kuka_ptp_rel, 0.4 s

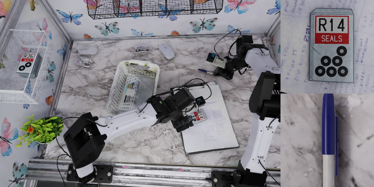R joints -5 139 111 -56 -25 -72, 491 -276 19, 15 43 -89, 93 -36 -2, 7. L joints -58 111 81 -31 5 9, 243 -99 95, 19 -45 -87, -93 -38 0, 85. Camera 0 -5 854, 41 12 -90, 5 -99 -11

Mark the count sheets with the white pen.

R: PTP_REL {A1 -3.33, A2 -14.68, A3 -26.45, A4 22.06, A5 -25.37, A6 2.28}
R: GRIP(0.0)
L: GRIP(85.7)
